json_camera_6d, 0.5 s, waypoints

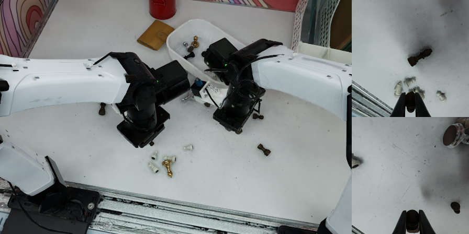R 135 19 743, 0 49 87, 59 -71 40, 16. L -68 50 714, 1 48 88, 70 -63 34, 15. Camera 717, 1 -49 -87
{"right": {"position": [0.135, 0.019, 0.743], "rotation": [-0.811, -0.510, 0.287, 0.585, -0.708, 0.396], "gripper": 0.016}, "left": {"position": [-0.068, 0.050, 0.714], "rotation": [-0.717, -0.611, 0.336, 0.697, -0.631, 0.339], "gripper": 0.015}}

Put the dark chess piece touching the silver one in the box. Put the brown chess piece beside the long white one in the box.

{"right": {"position": [0.138, 0.017, 0.731], "rotation": [-0.811, -0.507, 0.293, 0.586, -0.708, 0.394], "gripper": 0.000}, "left": {"position": [-0.073, 0.051, 0.707], "rotation": [-0.716, -0.613, 0.333, 0.697, -0.619, 0.361], "gripper": 0.000}}
